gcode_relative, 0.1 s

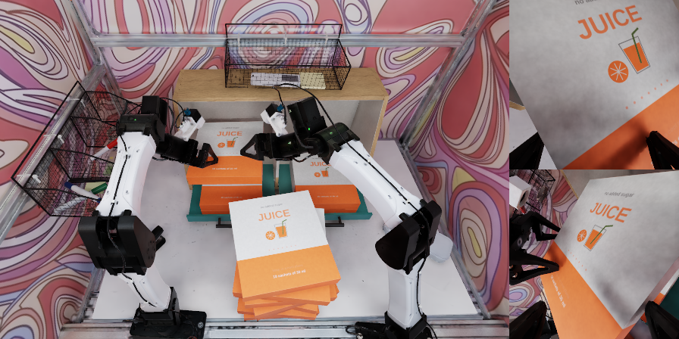R 386 86 299, 23 79 -57, 54 -59 -60, 92. L 384 244 271, 39 -50 -77, -44 -84 32, 93. Camera -140 57 870, 63 4 -78, 6 -100 0

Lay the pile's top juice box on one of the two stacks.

T1 G91 G1 X1.6 Y0.0 Z-7.0 A-0.4 B0.3 C0.4 S92.1
T2 G91 G1 X1.2 Y-0.2 Z-7.4 A0.2 B0.2 C-0.1 S92.0
